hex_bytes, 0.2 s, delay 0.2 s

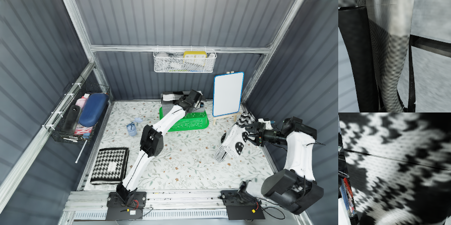R 389 593 385, -68 50 54, 38 87 -33, 50. L 102 667 667, -8 57 81, -4 81 -58, 9. Camera 864, 1 76 65, 100 -1 0

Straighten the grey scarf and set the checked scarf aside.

80080080080080080090E7FF7FF801800800800FFF
